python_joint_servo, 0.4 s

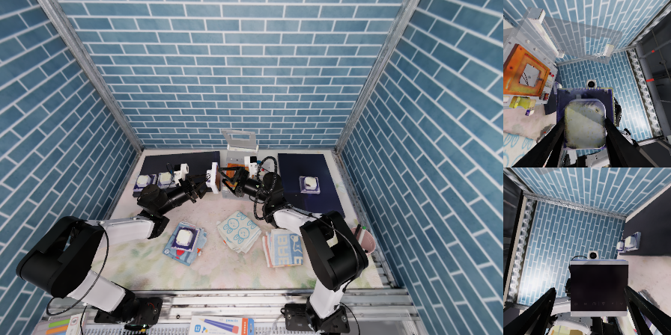R joints 27 104 54 57 -42 81, 382 17 254, 35 93 9, 24 1 -97, 93. L joints -18 96 37 67 37 -85, 376 74 237, 56 -82 12, -21 0 98, 50. Camera -30 -91 800, 64 1 -77, 3 -100 1
right.servo_j([0.477, 1.817, 0.949, 0.990, -0.728, 1.420])
right.gripper.move(0.093)
left.servo_j([-0.318, 1.670, 0.640, 1.175, 0.647, -1.483])
left.gripper.move(0.050)

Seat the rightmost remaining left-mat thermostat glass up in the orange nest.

right.servo_j([0.489, 1.837, 0.959, 0.966, -0.705, 1.411])
right.gripper.move(0.094)
left.servo_j([-0.318, 1.659, 0.638, 1.171, 0.641, -1.480])
left.gripper.move(0.008)
